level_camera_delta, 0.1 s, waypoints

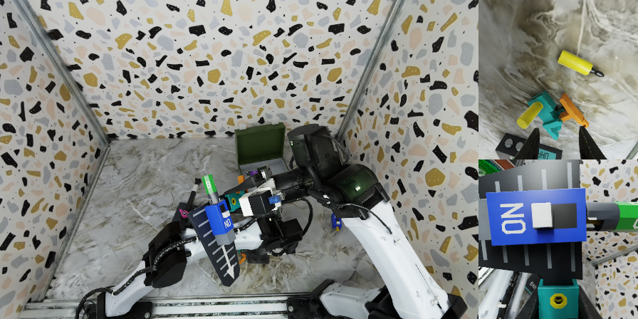R -11 435 253, -93 36 -8, -29 -60 75, 34. L 48 812 291, -13 97 22, -5 21 -98, 36. Camera 884, 0 77 64, 100 0 0

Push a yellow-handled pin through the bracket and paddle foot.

R500500500500500500466 L510496500496470487500
